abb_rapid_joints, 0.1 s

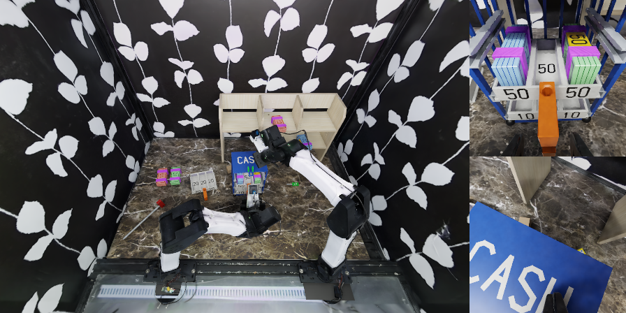R joints 34 105 101 -49 1 1, 409 -48 221, 52 31 -80, 52 -86 0, 2. L joints -70 107 60 -5 -62 -47, 278 -17 105, 92 4 -38, 4 -100 -1, 41. Camera -134 55 883, 64 0 -77, 1 -100 1
T_ROB_R: MoveAbsJ [33.5,104.8,101.1,-49.0,1.1,0.6], vmax, fine, tool0;
T_ROB_R: g_MoveTo 2.0;
T_ROB_L: MoveAbsJ [-70.4,106.5,59.7,-5.0,-62.4,-47.5], vmax, fine, tool0;
T_ROB_L: g_MoveTo 40.6;

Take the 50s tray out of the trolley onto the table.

T_ROB_R: MoveAbsJ [33.5,105.5,101.7,-50.3,1.0,0.8], vmax, fine, tool0;
T_ROB_R: g_MoveTo 2.1;
T_ROB_L: MoveAbsJ [-68.6,108.1,61.6,-2.9,-61.8,-46.0], vmax, fine, tool0;
T_ROB_L: g_MoveTo 40.9;
